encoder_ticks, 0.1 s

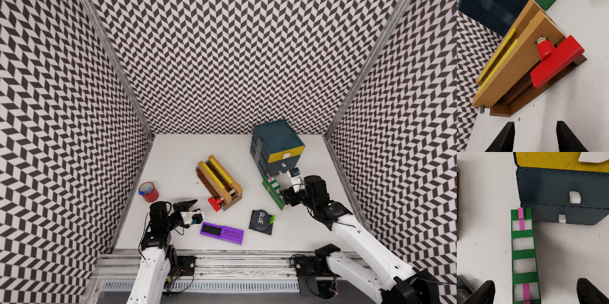R joints 20 53 33 -20 -1 -4, 281 -199 151, 71 27 -65, 39 -92 4, 77. L joints 5 29 7 -11 42 77, 216 211 106, 68 -61 -41, -65 -24 -72, 38. Camera -112 61 901, 62 1 -78, 1 -100 -1
2275,2649,2427,1821,2037,2007,77,2110,2374,2126,1926,2531,2924,38

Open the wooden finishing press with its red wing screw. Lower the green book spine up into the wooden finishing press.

2278,2714,2488,1733,1987,1980,76,2104,2398,2159,1914,2621,3197,36
